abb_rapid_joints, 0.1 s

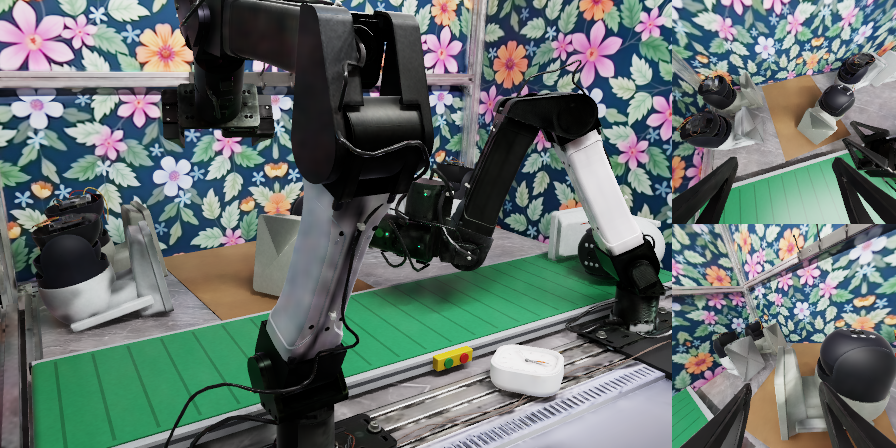R joints 56 118 48 78 26 10, 354 64 162, 87 48 9, 49 -84 -23, 70. L joints 2 65 75 -46 16 11, 335 262 314, 77 -25 -58, -31 -95 0, 96. Camera -436 544 411, 81 -51 -27, -53 -85 1
T_ROB_R: MoveAbsJ [56.1,118.1,47.6,77.7,26.2,10.2], vmax, fine, tool0;
T_ROB_R: g_MoveTo 70.3;
T_ROB_L: MoveAbsJ [2.0,65.3,74.9,-46.0,15.9,11.1], vmax, fine, tool0;
T_ROB_L: g_MoveTo 95.9;

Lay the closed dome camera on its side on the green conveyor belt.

T_ROB_R: MoveAbsJ [56.2,119.5,46.5,73.6,26.8,10.1], vmax, fine, tool0;
T_ROB_R: g_MoveTo 70.4;
T_ROB_L: g_MoveTo 96.4;
